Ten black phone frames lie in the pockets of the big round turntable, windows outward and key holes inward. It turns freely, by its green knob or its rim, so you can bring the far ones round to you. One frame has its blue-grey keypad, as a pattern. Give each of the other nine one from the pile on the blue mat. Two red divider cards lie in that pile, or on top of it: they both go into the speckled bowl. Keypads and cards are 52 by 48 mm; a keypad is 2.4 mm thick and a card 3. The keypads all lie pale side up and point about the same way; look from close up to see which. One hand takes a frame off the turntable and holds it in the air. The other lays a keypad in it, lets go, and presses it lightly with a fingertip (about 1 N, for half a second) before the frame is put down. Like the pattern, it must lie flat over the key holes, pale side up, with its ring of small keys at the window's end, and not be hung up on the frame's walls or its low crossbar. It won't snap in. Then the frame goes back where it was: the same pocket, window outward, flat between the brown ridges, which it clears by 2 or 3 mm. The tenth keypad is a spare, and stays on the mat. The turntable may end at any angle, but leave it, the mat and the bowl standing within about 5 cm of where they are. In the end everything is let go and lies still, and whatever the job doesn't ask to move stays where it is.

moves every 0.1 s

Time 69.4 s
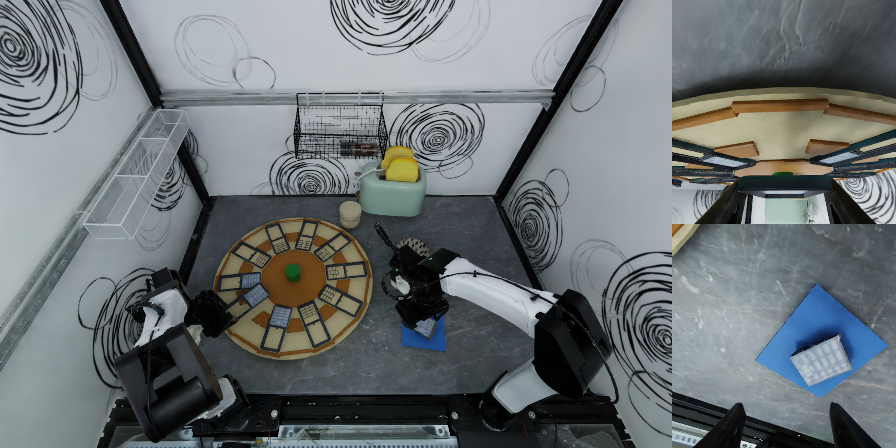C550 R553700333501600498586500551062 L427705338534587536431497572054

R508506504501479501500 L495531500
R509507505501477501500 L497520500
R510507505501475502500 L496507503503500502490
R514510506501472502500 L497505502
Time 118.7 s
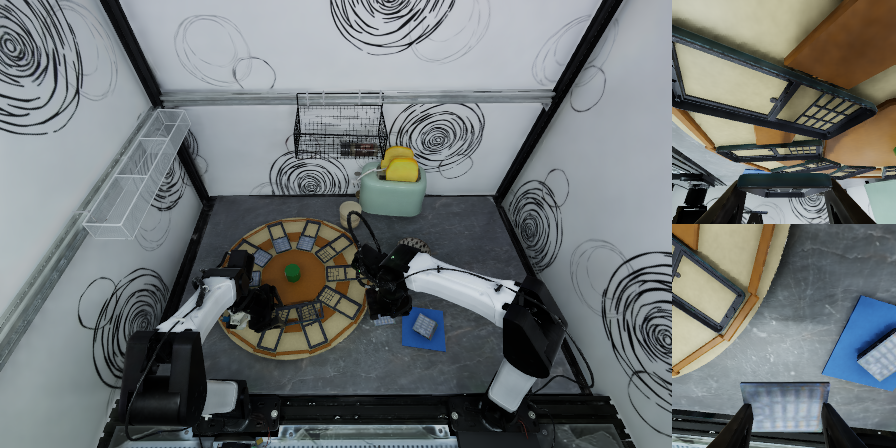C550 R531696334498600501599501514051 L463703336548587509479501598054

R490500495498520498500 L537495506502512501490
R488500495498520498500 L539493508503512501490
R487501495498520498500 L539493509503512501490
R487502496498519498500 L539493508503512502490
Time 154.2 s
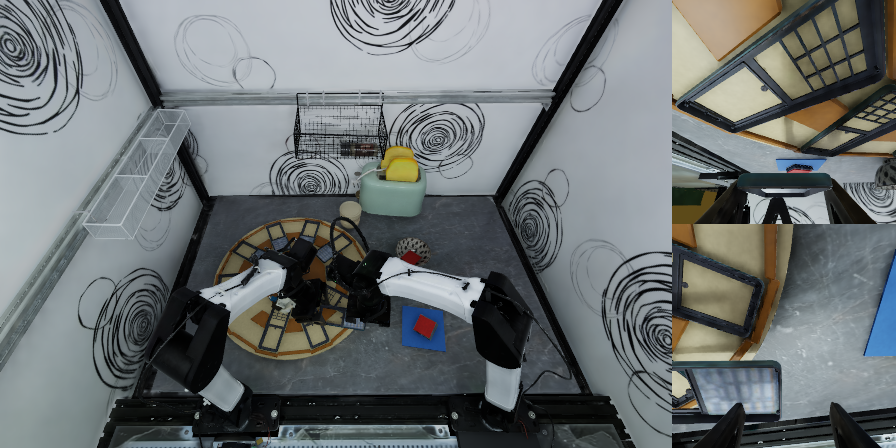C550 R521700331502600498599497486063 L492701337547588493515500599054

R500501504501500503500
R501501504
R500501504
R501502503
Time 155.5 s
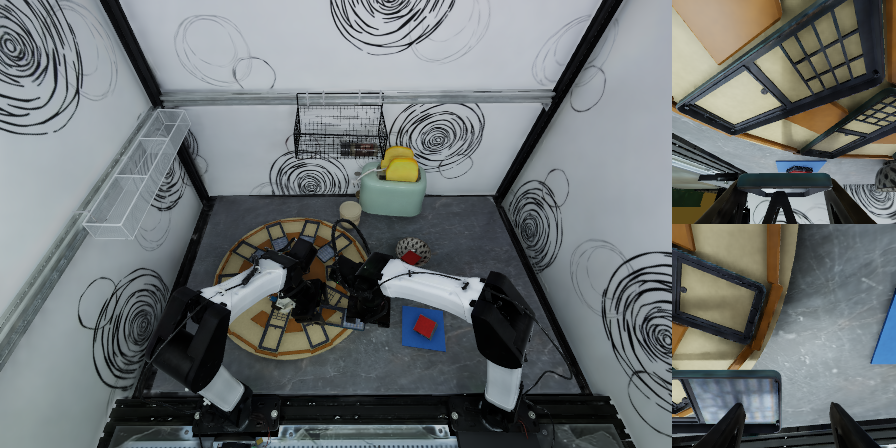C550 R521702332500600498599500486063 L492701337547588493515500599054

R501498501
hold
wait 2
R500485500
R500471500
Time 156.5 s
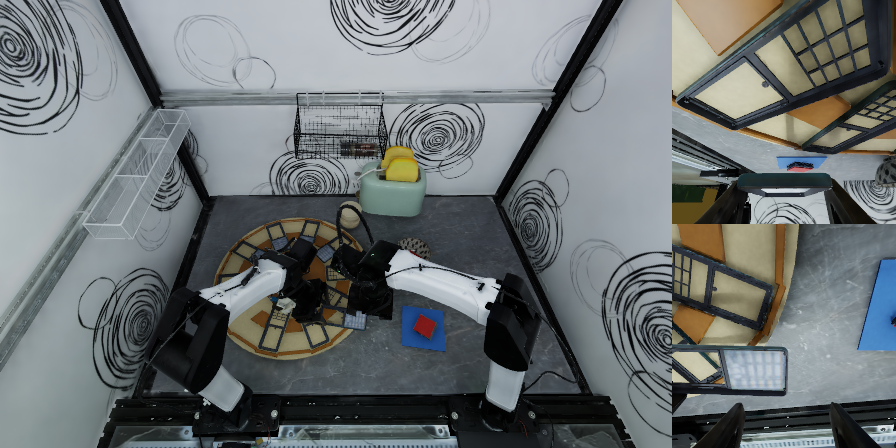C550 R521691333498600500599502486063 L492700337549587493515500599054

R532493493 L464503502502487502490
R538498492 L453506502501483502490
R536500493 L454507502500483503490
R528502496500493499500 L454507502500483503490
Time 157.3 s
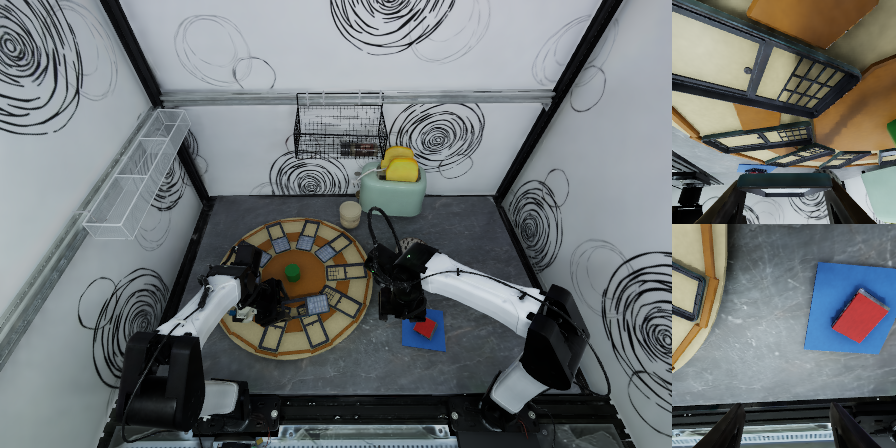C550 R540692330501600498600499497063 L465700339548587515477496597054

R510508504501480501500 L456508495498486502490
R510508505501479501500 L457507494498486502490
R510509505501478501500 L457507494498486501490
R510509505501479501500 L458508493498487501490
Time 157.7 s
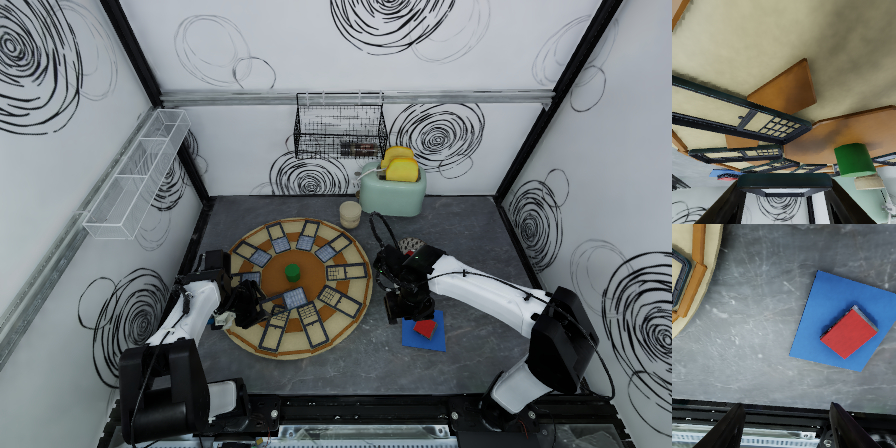C550 R545695331501600498599499515063 L450700340543587525459495591054

R510509506501479501500 L458508493498487500490
R510509506502478502500 L459507493498487500490
R510509506502479502500 L461508493498487499490
R511509506502477502500 L462511494497486499490
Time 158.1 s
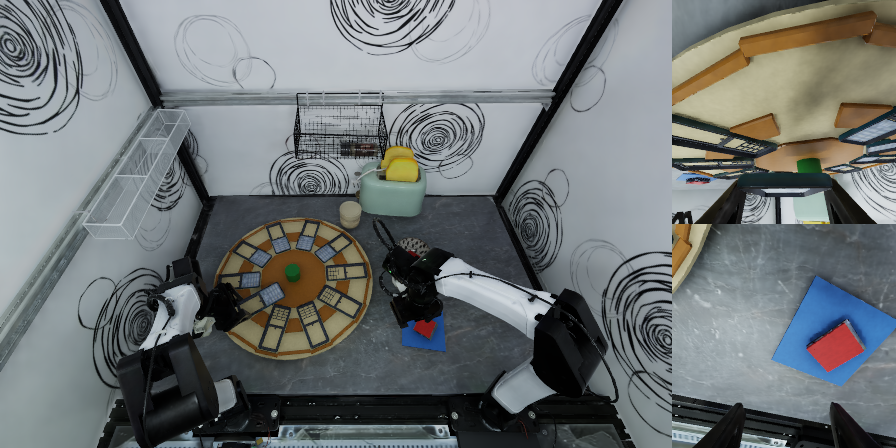C550 R550698332501600498594500533063 L436701340538587533443493582054

R511510507501476501500 L461513495498486499490
R508509506501479501500 L467512497498488499490
R510510506501477501500 L478523499499493500490
R512511506501474502500 L489535500
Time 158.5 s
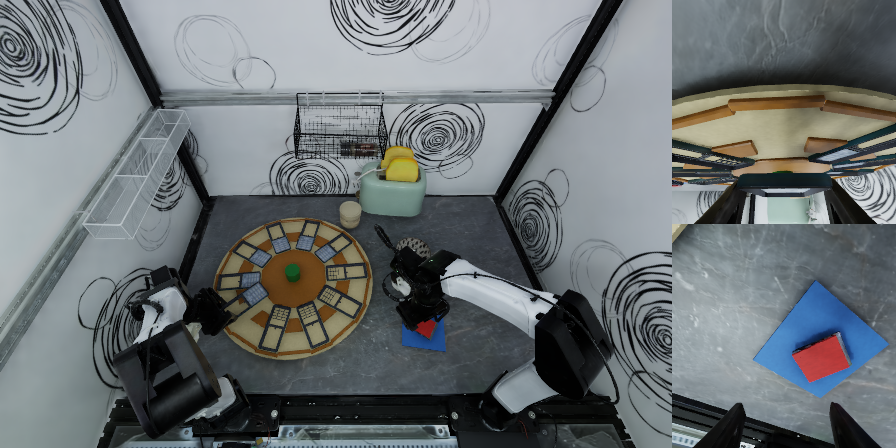C550 R554701333501600498586500551063 L426704339534587537433495574054

R516513507501471502500 L495532499
R516514507501469502500 L496522498
R515514507501468502500 L495509502
R513513507501469502500 L496506501
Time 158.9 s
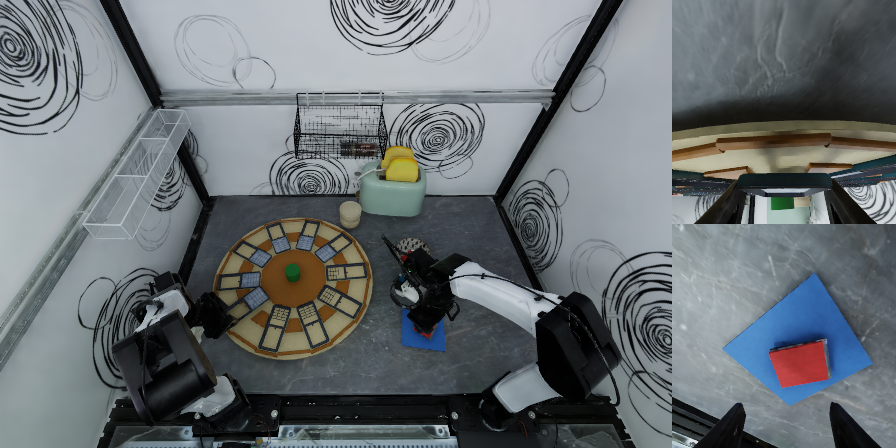C550 R561706334502600498570501572063 L425710339534587537433495574054

R507509507502476502500 L498506498
R502510506502483502500 L499506497
R498510505501488502500 L500506496
R498511503501492502500 L501505496
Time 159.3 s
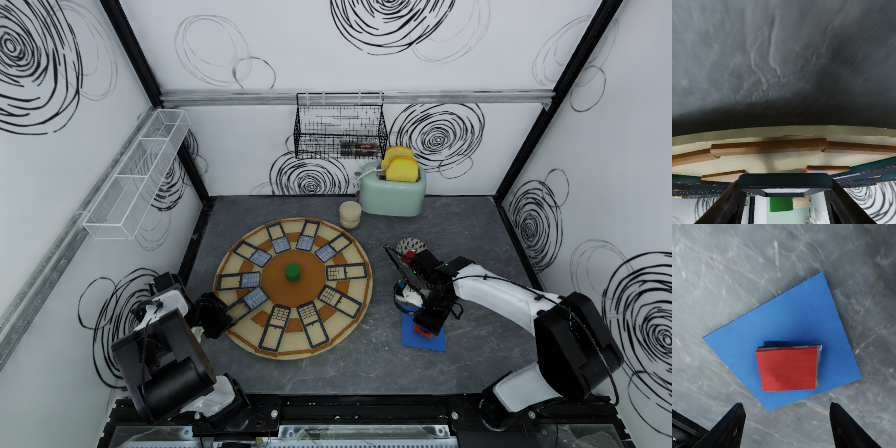C550 R564709335502600500557499582063 L425710339534587537433495574054

R498511503500495502500 L501503497
R498512502500496501500 L500502499
R498512502499497501500
R498513502499497501500
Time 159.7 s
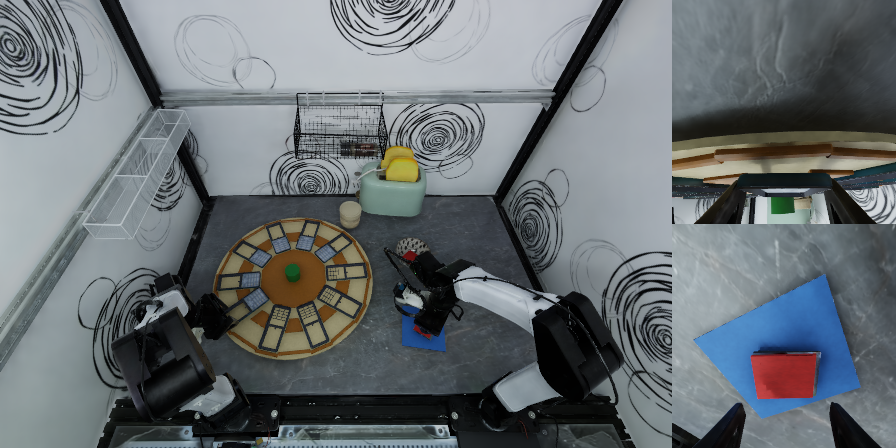C550 R564711336501600501554498584063 L425711339534587536433495574054

R498512501
R498510500
R497508500
R497506500
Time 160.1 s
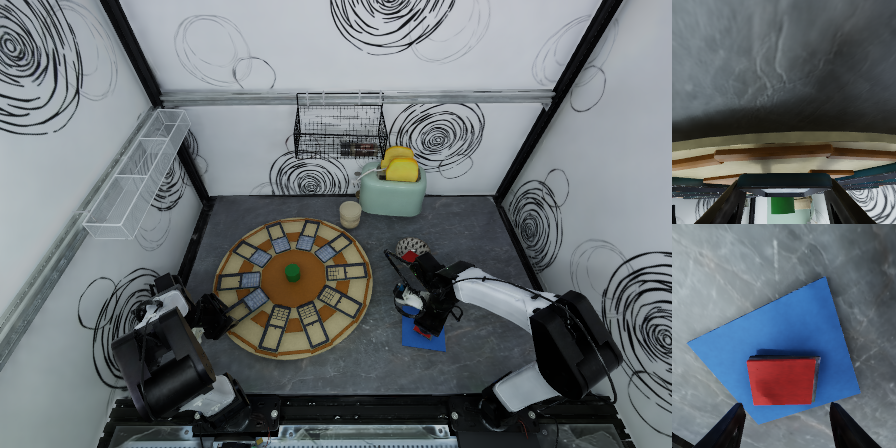C550 R564712336501600502553498585063 L425711339534587536433495574054

R498506499
R498505498
R498503499
R498501499
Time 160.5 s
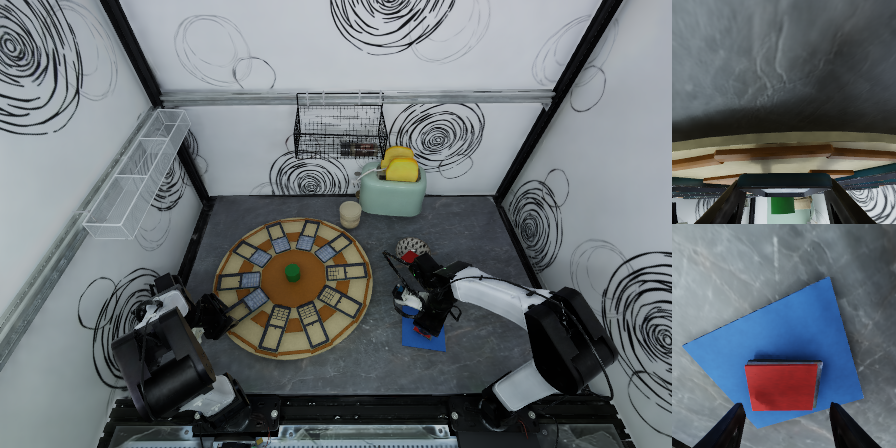C550 R564713336501600501553499585063 L425711339534587536433495574054

R498501499
R498500499
hold
hold
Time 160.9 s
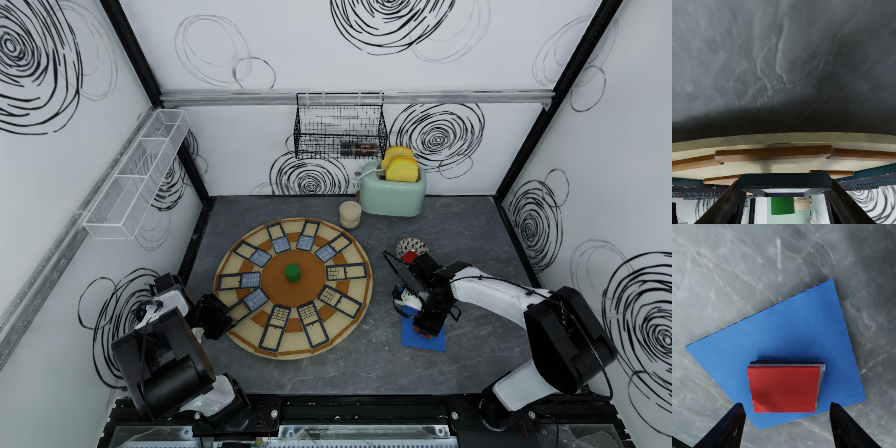C550 R564714336500600500553500585063 L425711339534587536433495574054

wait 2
R500503499 L500501499
R500506499 L501502499499500499490
R500509499 L501503499
R500509499 L500502500
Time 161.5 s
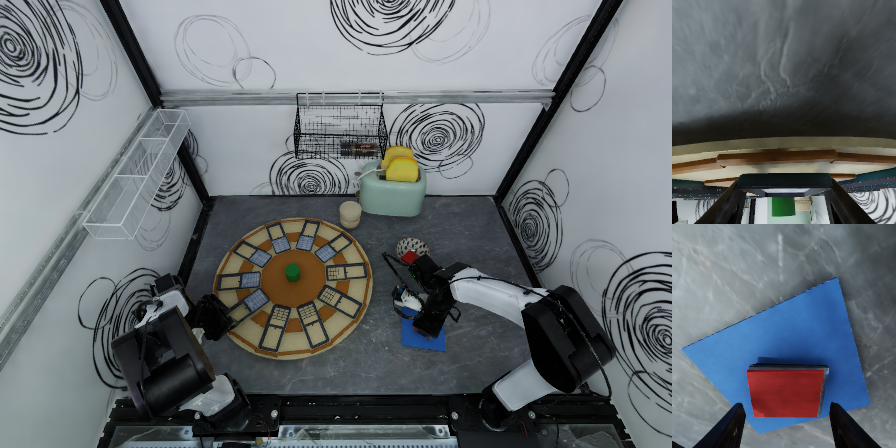C550 R564715336500600499553500585063 L425712338534587535433496574054

R499507500 L501503499499500499490
R499506501 L501503499499500498490
R499504501 L501504499
R500503500 L501504499498500498490
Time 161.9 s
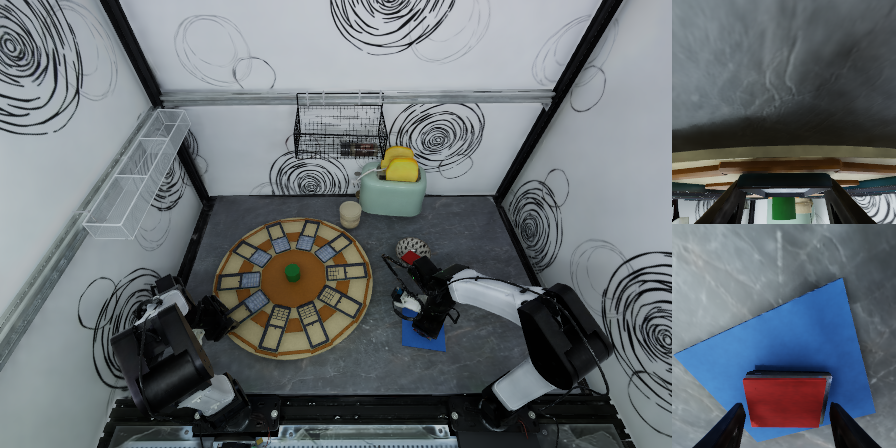C550 R564717336500600500553500585063 L426713338535587534433498574054

L501502499
L501502499
hold
hold
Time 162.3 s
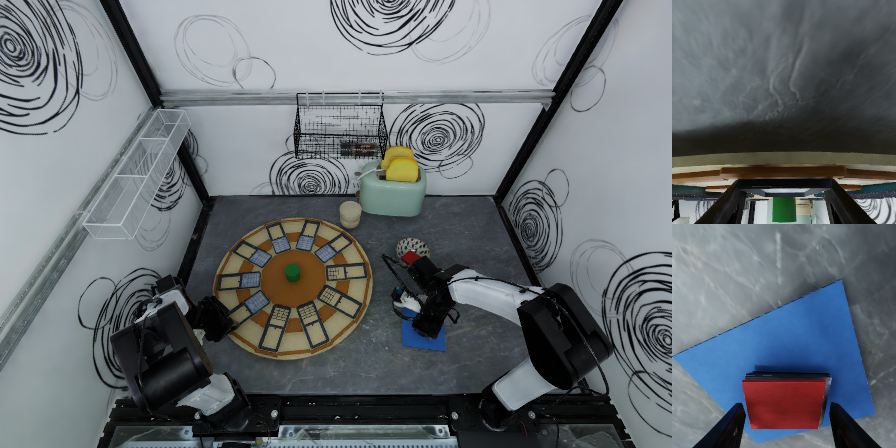C550 R564717336500600500553500585063 L426714338536587533433499574054

hold
hold
hold
R500500501500500500483 L501502500499501500522
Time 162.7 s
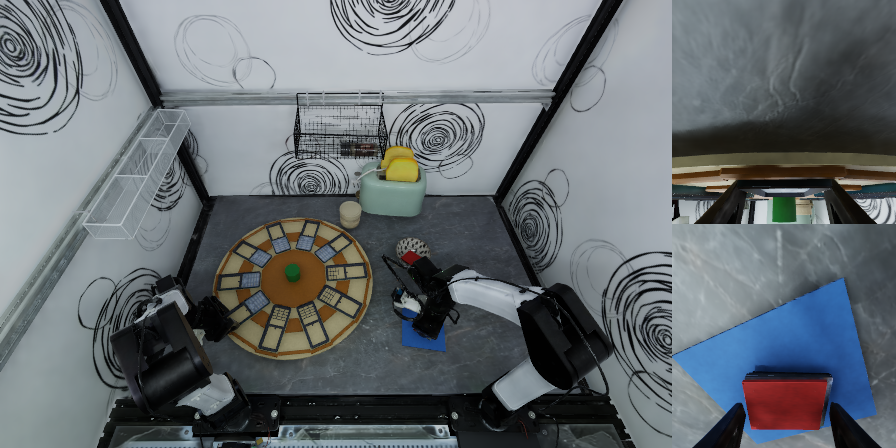C550 R564717336500600500553500585059 L426714338536587533433500574056

R500500501500500500483 L500504500499501500522
R500500501500500500490 L500504500499500500516
R500500500500500500495 L500503500
R500498500500500500495 L501503499
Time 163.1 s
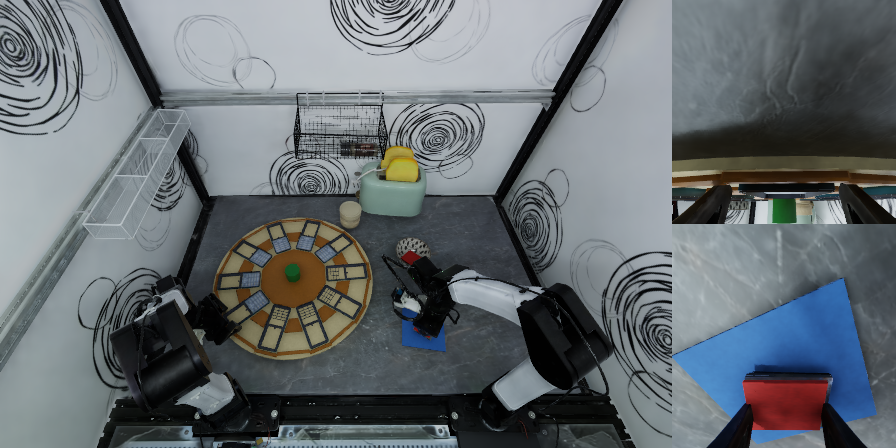C550 R564717336500600500553500585050 L426714338536587533433499574074

R500495500500500500496 L501504499
R500489501500500500505 L496504504499504500500
R500483500 L492505509499507500500
R499477501 L485505520499514501500
R498472503 L481505526499520501500
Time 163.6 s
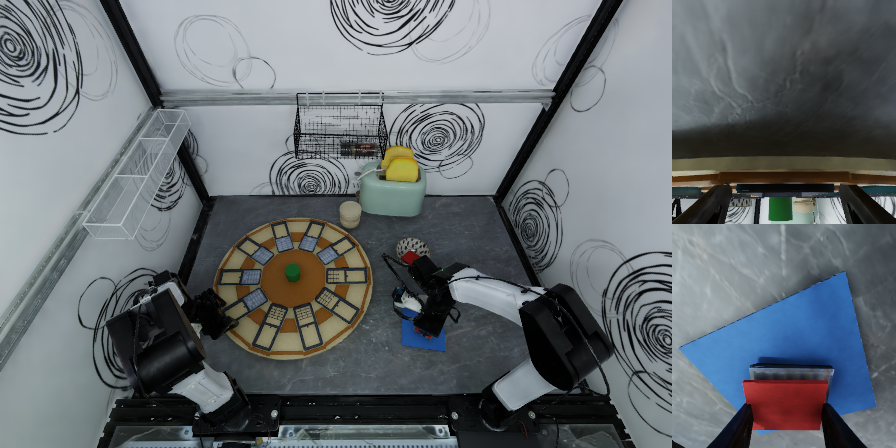C550 R564715335501600498553501585050 L422714343540586532438499579074

R498476503 L480505530499524502500
R499483502 L481505530498525502500
R500489500 L484506529498526503500
R500491501 L486506530498527504500
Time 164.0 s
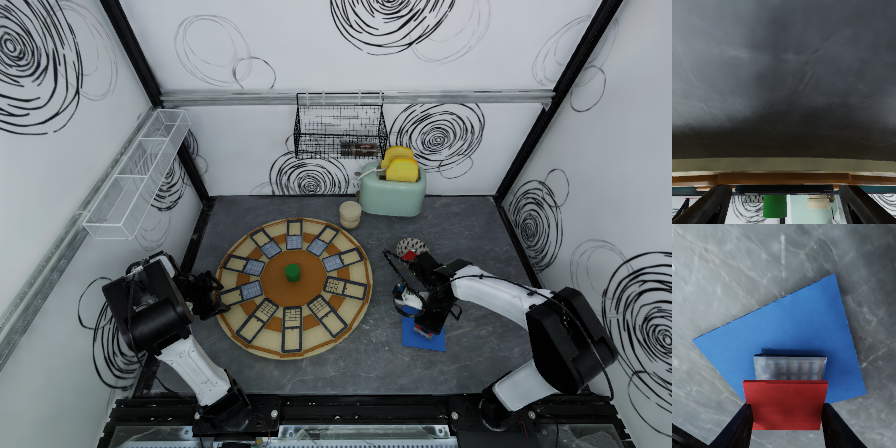C550 R564712335501600498553501585050 L416714355547585523457499590074

R499491502 L488506531498527504500
R498491503 L489506532498528504500
R498491503 L492507527498524504500
R498493503 L494507520498521504500
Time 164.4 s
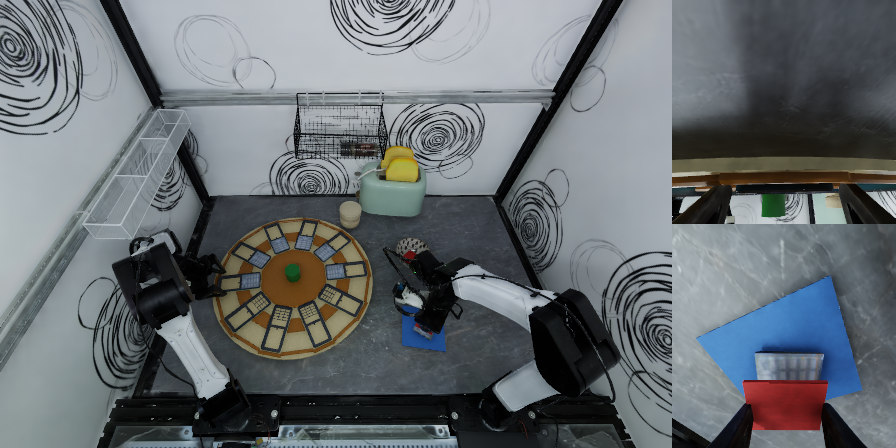C550 R564710336500600499553500585050 L412714368551585514478497598074

R500497501 L497506506497514505500
L498505497496510504500
L506493493496506504500
L512480495496505504500
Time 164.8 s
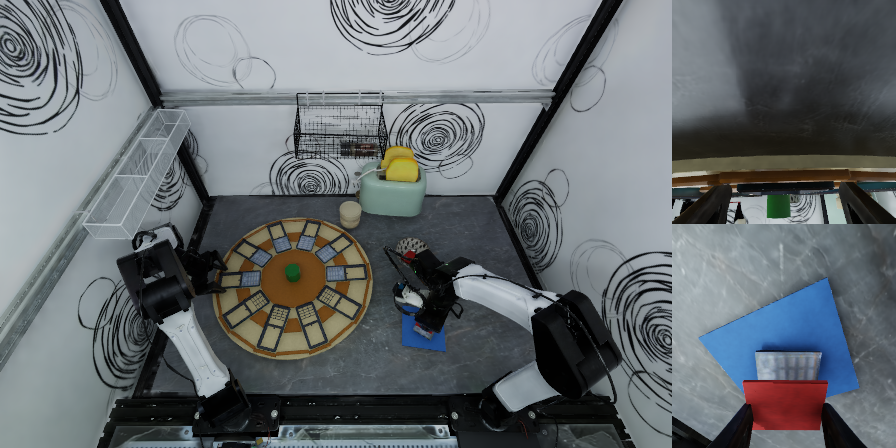C550 R564710336500600500553500585050 L413714369551586509486498599074

L515475498497504503500
L519467500498503503500
L521460502
L515465496500496502500
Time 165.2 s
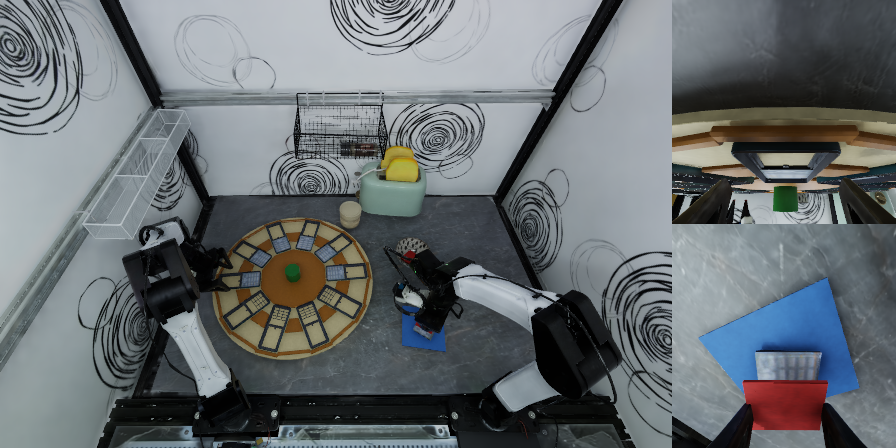C550 R564710336500600500553500585050 L418709369549587505490500600074

L510473490500492502500
L506482477499485501500
L504489470499480500500
L500490467501476501500
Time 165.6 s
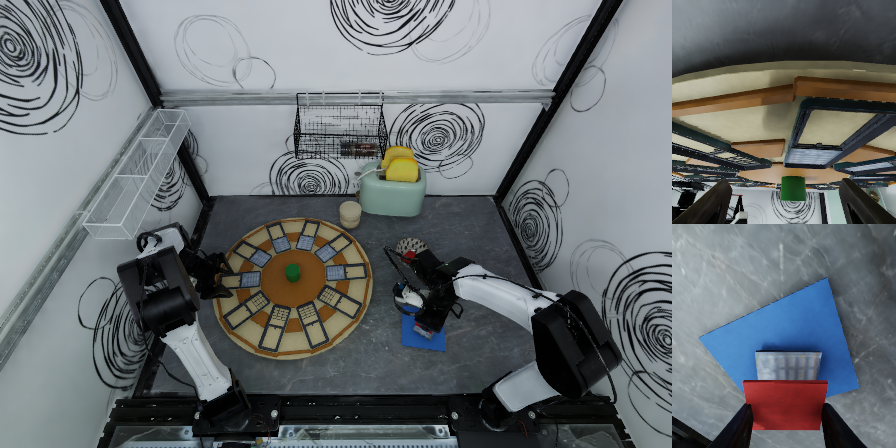C550 R564710336500600500553500585050 L421706359548587508478503598074

L497489470503474502500
L499489472504474502500
L501490474504475501500
L501492485503481501500
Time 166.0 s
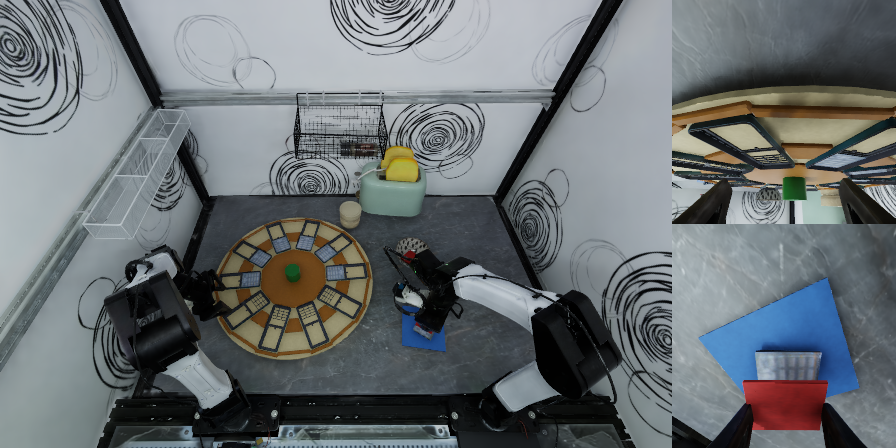C550 R564710336500600500553500585050 L422705347544588520456502590074

L502492488503483500500
L503493489503485500500
L505494485502485500500
L504493488502487500500
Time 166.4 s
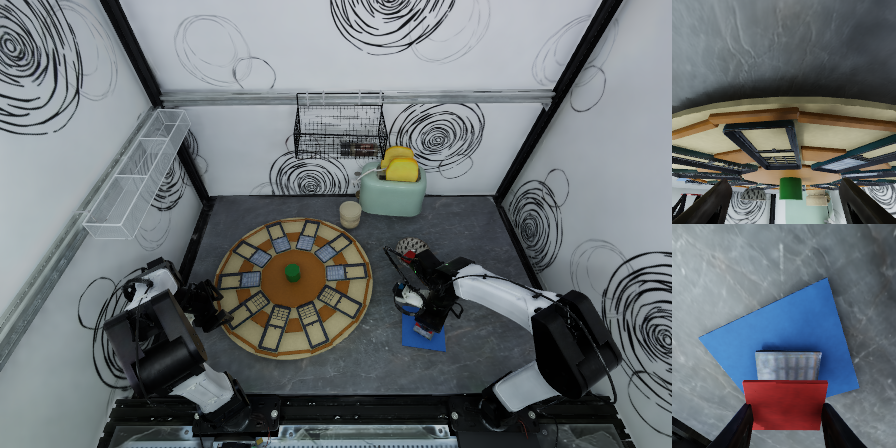C550 R564710336500600500553500585050 L423704341540588526443501582074

L503496494502490500500
L503500497502492500500
L504503498502494500500
L504502499502494500500
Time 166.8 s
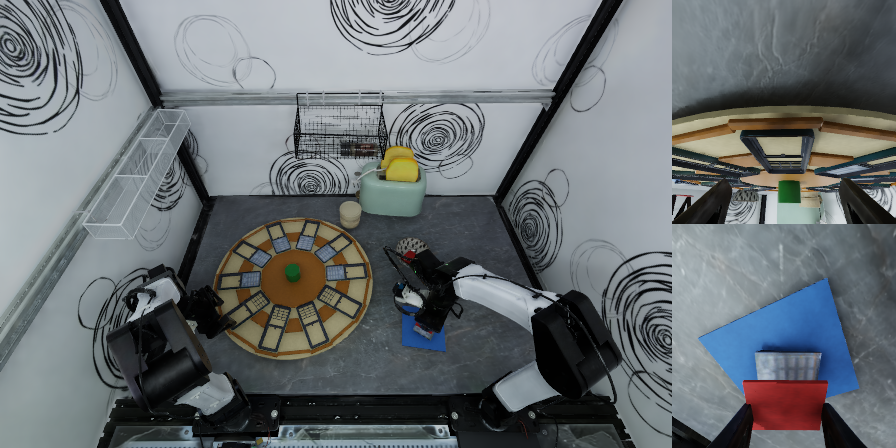C550 R564710336500600500553500585051 L424706338538588528438502579074

L503501501502495501500
L502500501503495501500
L502500501503495501500
L502498502502496500500
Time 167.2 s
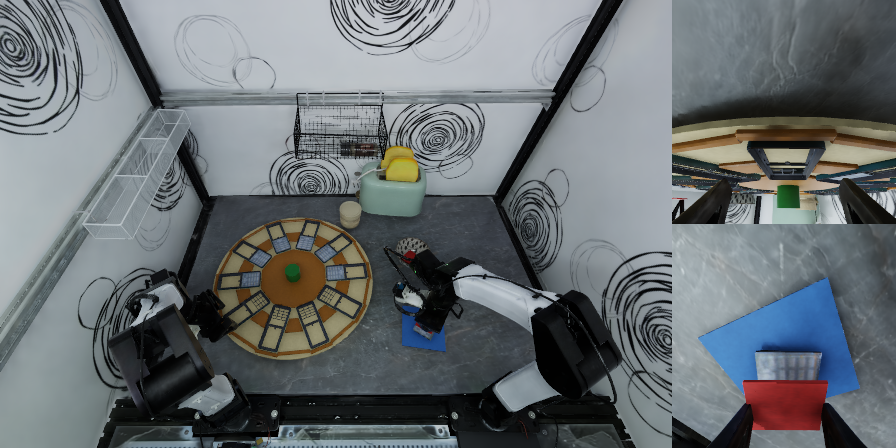C550 R564710336500600500553500585051 L425708337537588530435502576074

L501496504502497500500
L500495505
L500495504
L501495503
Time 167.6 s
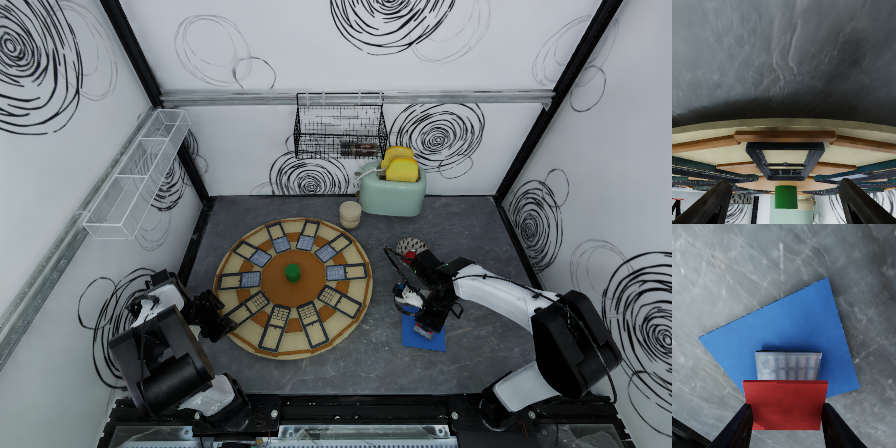C550 R564710336500600500553500585051 L425708337537588531434501575074

L501495503
L501495503
L501496503
L500498502
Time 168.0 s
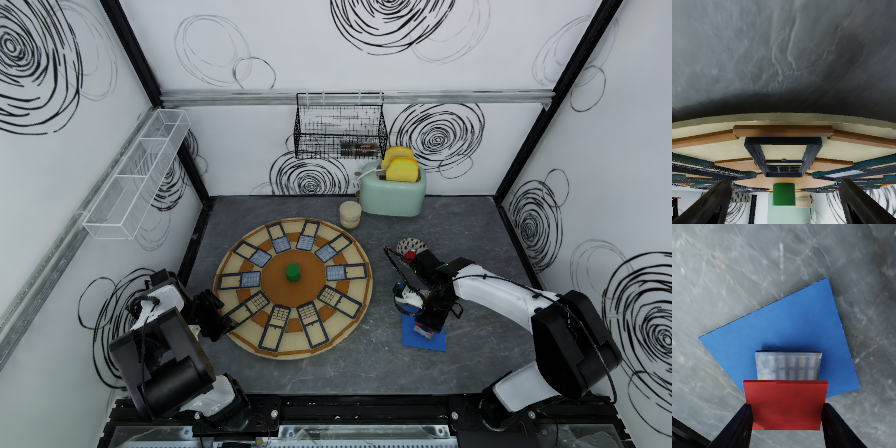C550 R564710336500600500553500585051 L425707338536588532433501574074

hold
hold
hold
R499495509 L501505501
R499489519 L501510500
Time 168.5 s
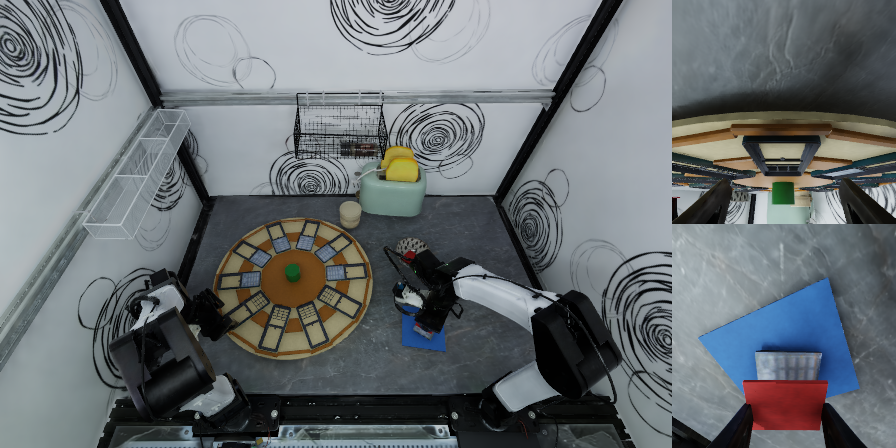C550 R564709337500600500553500585051 L425707338536587533433500574074

R498483532 L502513499
R498480541 L504515497
R499482540 L504515498
R501488538497501499500 L503514498
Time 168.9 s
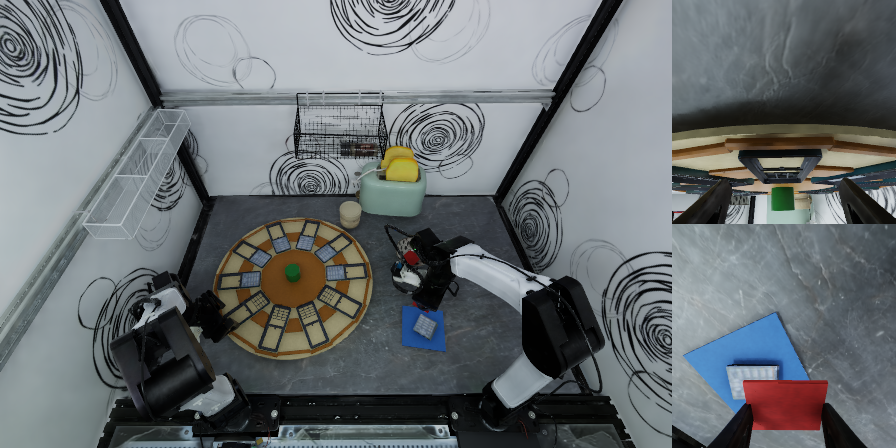C550 R562703350499600503554498584051 L425710338535587534433498574074

R502494538497503498500 L503513498
R502498538496505498500 L503512498
R501500540497506498500 L503510498
R501501541497507499500 L503509497
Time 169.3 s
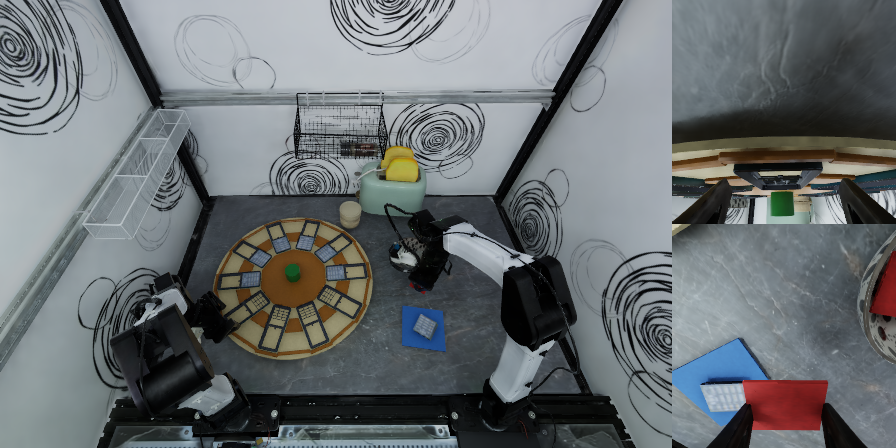C550 R562702364499600502557499582051 L425712339535587534433498574074

R502502541497507499500 L503508497
R502503541497508499500 L503508496
R502504540497508499500 L504508496
R502504537497509499500 L504507495
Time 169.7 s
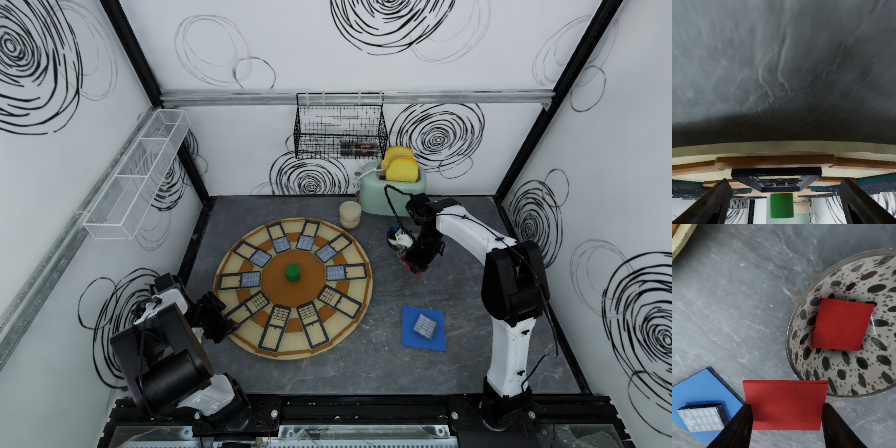C550 R561702378499600503562499579051 L425713338535587534433498574074

R503504524496507498500 L503506496
R503504519496507498500 L502503498
R503504515496506498500
R503505516496506498500
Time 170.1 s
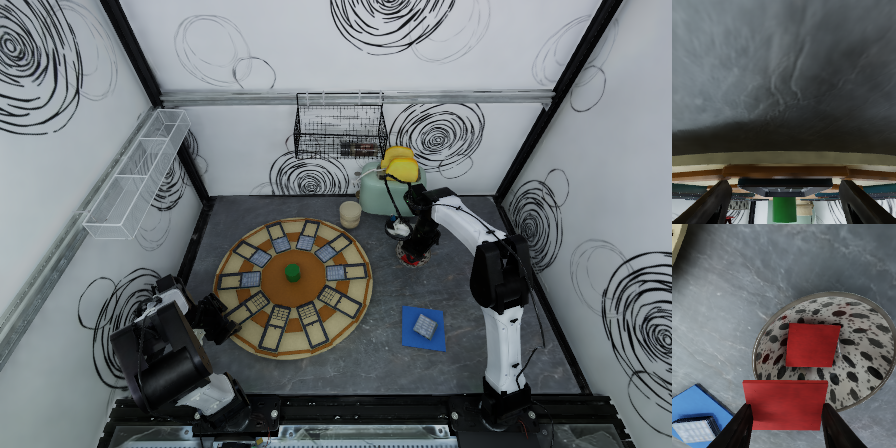C550 R561702386499600503565499576051 L426714338536587533433500574074

R505506515496506498500
R505507511496506498500
R505507509496505498500
R505506507497505498500
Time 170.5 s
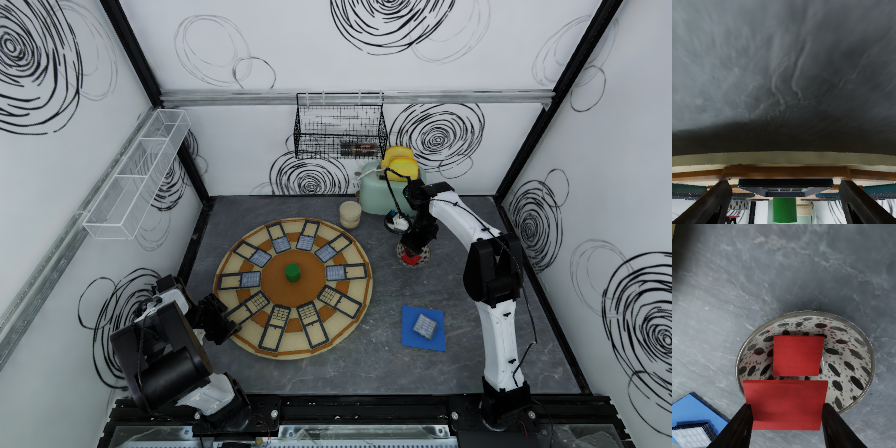C550 R561702391499600502567499574051 L426714338536587533433500574074

R504506508497505498500
R505506508497505498500
R505507508497504498500
R505508504497504498500
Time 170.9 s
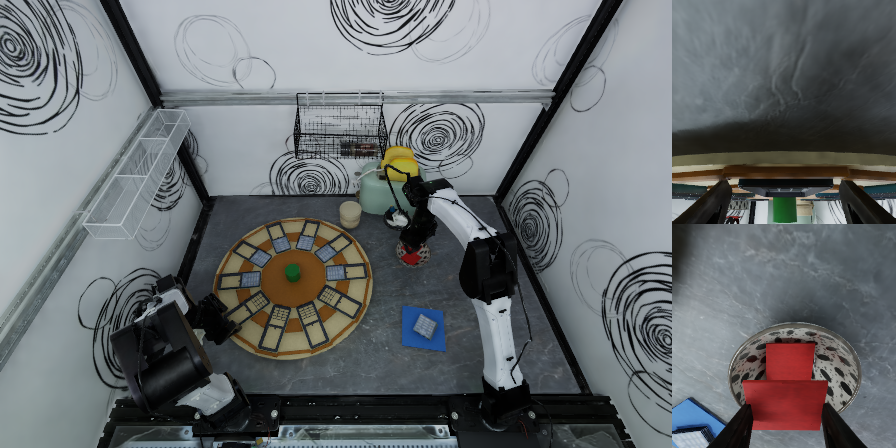C550 R560702393499600502568499573051 L426714338536587532433500574074

R505507501497504498500
R505507500497503498500
R504507501498503499500
R504507502498503499500
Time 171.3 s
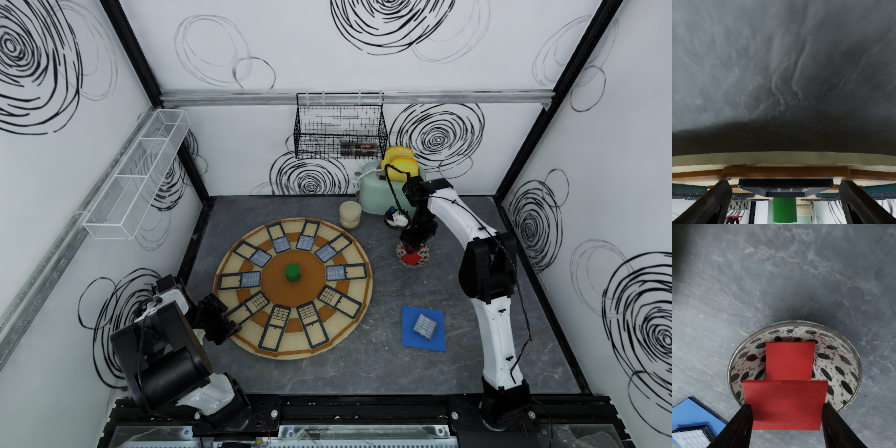C550 R561702393499600501569500573051 L426714338536587532433500574074

R504507502498503499500
R504506501498502499500
R503504500
hold
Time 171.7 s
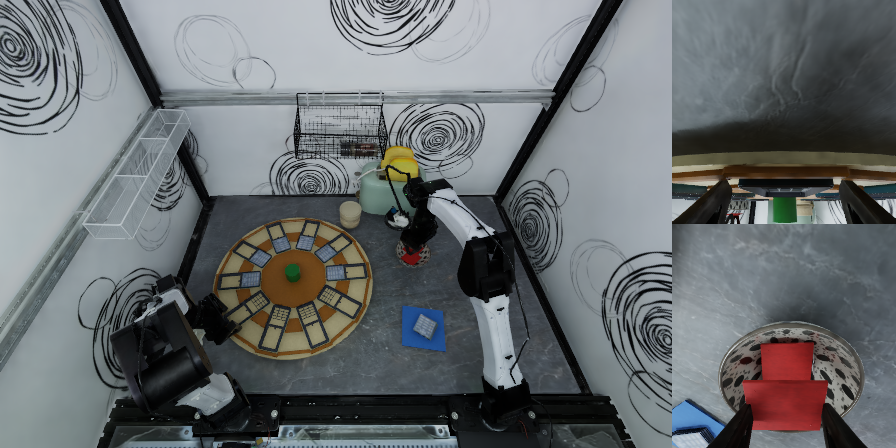C550 R562704393500600499570501571051 L426714338536587532433500574074

hold
hold
R501506501 L500500500500500500470
R502512502 L500500500500500500470
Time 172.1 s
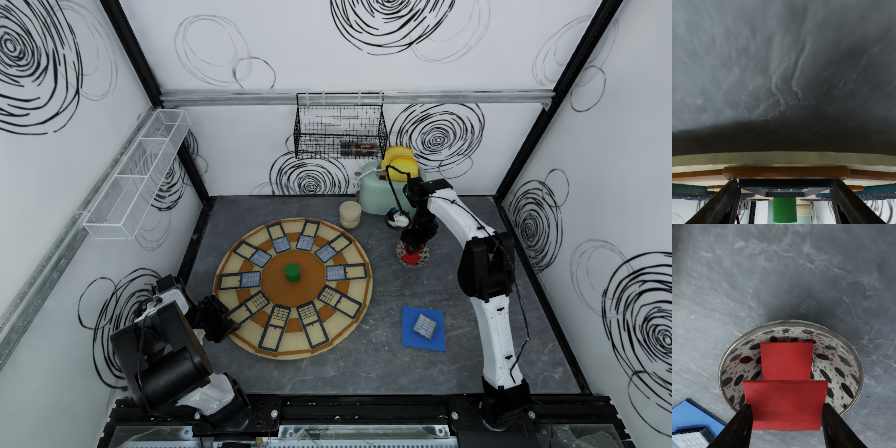C550 R562704393500600499570501571051 L426714338536587533433500574058

R502518502 L500500500500500500483
R502523501 L500500500500500500492
R501525500 L500494500500500500492
R500523501 L500488500500500500492
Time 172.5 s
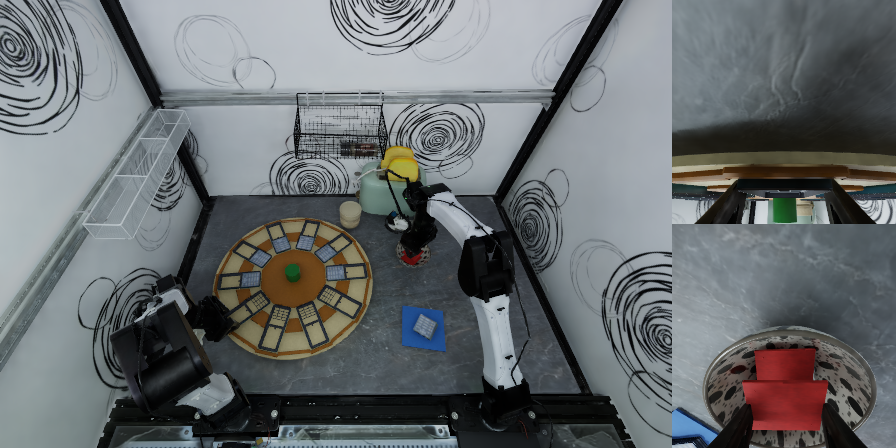C550 R562708393500600498571501571051 L426714338536587532433501574053

R499519502 L501477500
R499516502 L501466501
R499512502 L515464501501506501490
R500509500 L528468500501511501490
